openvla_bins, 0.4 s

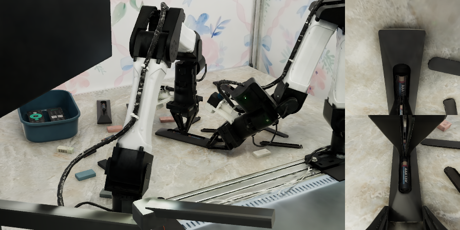R 114 73 1391, -70 41 58, 47 -35 81, 43. L 32 40 1426, -2 92 39, 48 -34 81, 0. Camera 639, 1 -92 -40

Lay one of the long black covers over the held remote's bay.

129 128 130 128 129 127 92 129 99 141 138 160 138 0
